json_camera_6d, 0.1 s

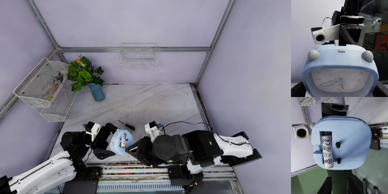R -52 198 450, -86 17 48, 46 67 58, 21. L -117 186 512, 93 -1 -36, -25 69 -68, 90. Camera 882, 0 -63 -77
{"right": {"position": [-0.052, 0.198, 0.450], "rotation": [0.227, -0.718, 0.658, 0.458, 0.675, 0.578], "gripper": 0.021}, "left": {"position": [-0.117, 0.186, 0.512], "rotation": [-0.254, -0.728, -0.637, -0.254, 0.685, -0.682], "gripper": 0.090}}

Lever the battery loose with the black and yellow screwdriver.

{"right": {"position": [-0.057, 0.184, 0.442], "rotation": [0.239, -0.698, 0.675, 0.386, 0.706, 0.593], "gripper": 0.021}, "left": {"position": [-0.117, 0.186, 0.512], "rotation": [-0.254, -0.728, -0.636, -0.253, 0.685, -0.683], "gripper": 0.070}}
